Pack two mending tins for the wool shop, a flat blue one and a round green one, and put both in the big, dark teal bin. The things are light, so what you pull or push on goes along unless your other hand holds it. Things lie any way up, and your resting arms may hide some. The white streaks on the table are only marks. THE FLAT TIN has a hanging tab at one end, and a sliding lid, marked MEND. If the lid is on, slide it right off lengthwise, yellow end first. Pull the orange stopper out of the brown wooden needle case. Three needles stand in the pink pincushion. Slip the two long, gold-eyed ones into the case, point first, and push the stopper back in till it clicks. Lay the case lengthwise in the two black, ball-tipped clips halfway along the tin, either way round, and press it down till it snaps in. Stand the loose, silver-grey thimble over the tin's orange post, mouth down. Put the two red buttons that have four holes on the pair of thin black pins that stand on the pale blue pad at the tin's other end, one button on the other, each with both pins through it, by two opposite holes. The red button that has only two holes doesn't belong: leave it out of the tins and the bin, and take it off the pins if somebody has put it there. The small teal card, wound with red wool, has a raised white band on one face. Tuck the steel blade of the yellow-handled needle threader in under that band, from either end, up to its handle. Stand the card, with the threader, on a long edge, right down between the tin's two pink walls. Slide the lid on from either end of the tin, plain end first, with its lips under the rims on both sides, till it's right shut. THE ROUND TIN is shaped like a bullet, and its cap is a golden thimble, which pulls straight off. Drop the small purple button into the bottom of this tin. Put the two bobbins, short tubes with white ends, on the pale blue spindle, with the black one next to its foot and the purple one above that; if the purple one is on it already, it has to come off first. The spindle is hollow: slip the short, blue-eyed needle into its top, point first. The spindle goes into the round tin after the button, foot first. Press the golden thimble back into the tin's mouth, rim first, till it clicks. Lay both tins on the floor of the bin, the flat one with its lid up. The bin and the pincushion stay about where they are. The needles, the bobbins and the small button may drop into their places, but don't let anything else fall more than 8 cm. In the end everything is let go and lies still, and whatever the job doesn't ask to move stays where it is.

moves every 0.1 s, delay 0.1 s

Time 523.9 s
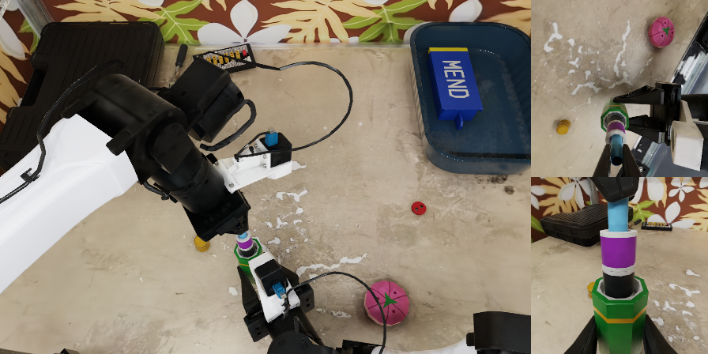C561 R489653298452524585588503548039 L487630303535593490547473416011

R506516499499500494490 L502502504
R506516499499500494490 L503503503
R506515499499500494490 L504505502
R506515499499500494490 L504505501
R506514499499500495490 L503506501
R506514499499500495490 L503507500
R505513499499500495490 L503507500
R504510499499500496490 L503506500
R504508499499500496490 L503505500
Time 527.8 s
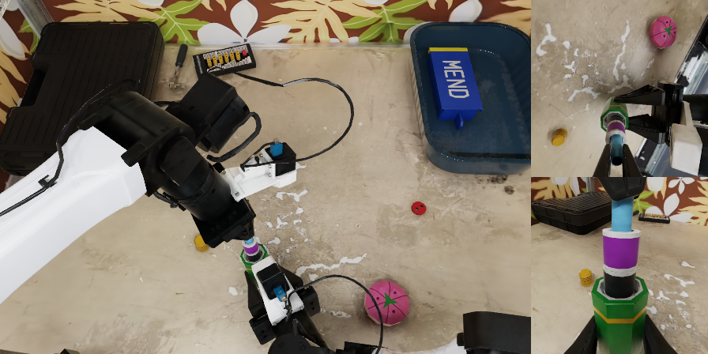C561 R491658298455528585588498548039 L489635302537592490546473415011

R497496500 L500503498
R497496500 L499503498
R497496500 L499503498
R497496500 L499503498
R497496500 L500503498
R497496500 L500503498
R497496500 L500503498
R497496500 L500503498
R497496500 L500503498
R498497500 L500504498
R498497500 L500504498
R498497500 L500504498
R498497500 L500504498
R498497500 L500504498
R498497500 L500504498
R498497500 L500504498
R498497500 L500504498
R498497500 L500504498
R498497500 L500504498
R499497500 L500505498
R499498500 L500505498
R499497500 L498497501
R499498500 L496490504
R499498500 L497487505
R503503499 L498488504
R506509499499500496490 L500494503
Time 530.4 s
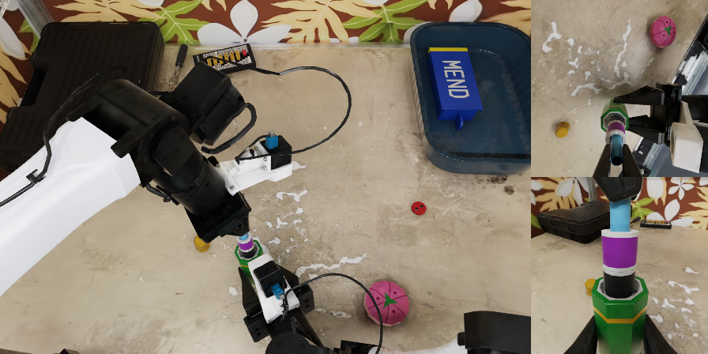C561 R489654298453524585588503548039 L487631303535593490547473416011

R507511498499500495490 L501496503
R507513498499500494490 L501498503
R507513498499500494490 L502499503
R507513498499500494490 L503500502
R507512498499500494490 L504502501
R507512498499500494490 L503503501
R507512499499500494490 L503504500
R506511499499500495490 L503503500
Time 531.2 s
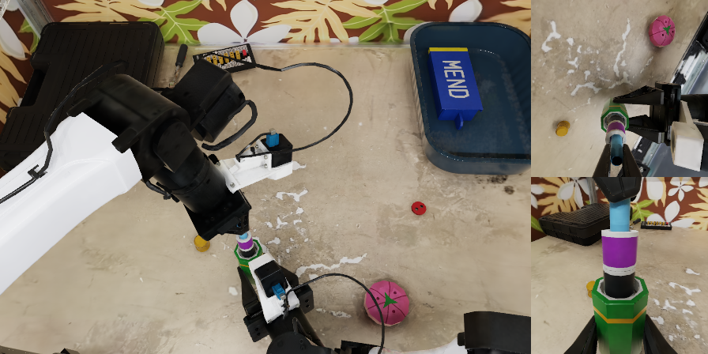C561 R489655298453524585588502548039 L488631303535593489547472416011

R505509499499500495490 L502503500
R504508500499500496490 L502503500
R503506500499500497490 L502503500
R502505500 L502502500
R502503500 L501502501
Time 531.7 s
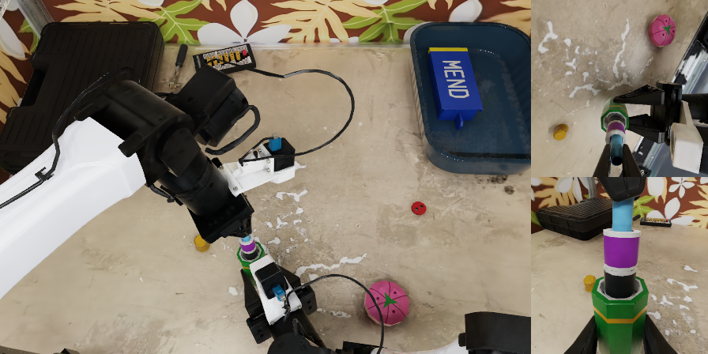C561 R490656298454526585588500548039 L488633302536593489546472416011

L501502500
hold
L501501500
R499498501 L501501500
R499497501
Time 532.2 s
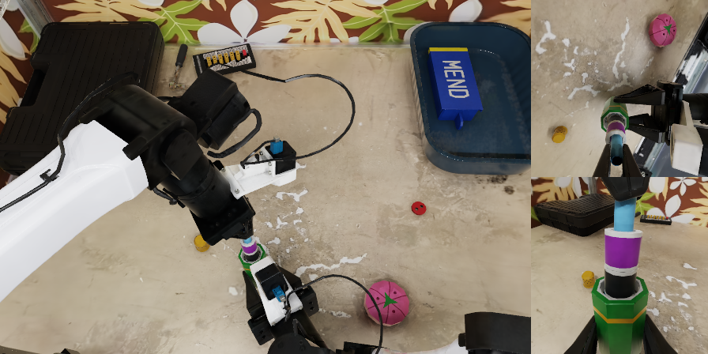C561 R491658298454528584587498548039 L489634302536593489546472416011

R499496501 L500501500
R498496501 L500501499
R498496501 L500502499
R498495501501500503490 L500502498
R497494501501500503490 L500503498
